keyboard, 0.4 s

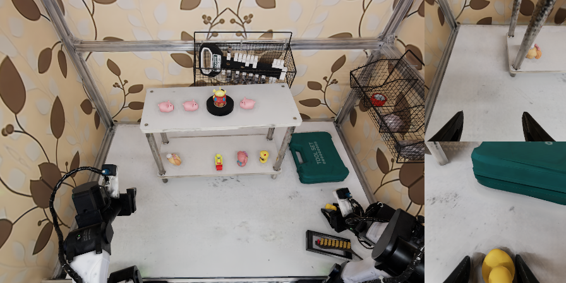R 427 866 389, -30 59 75, 93 2 36, 48. L -288 666 360, -1 59 81, 100 0 1, 65. Camera 882, -1 77 64, 100 2 0

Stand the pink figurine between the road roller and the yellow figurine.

R> x10
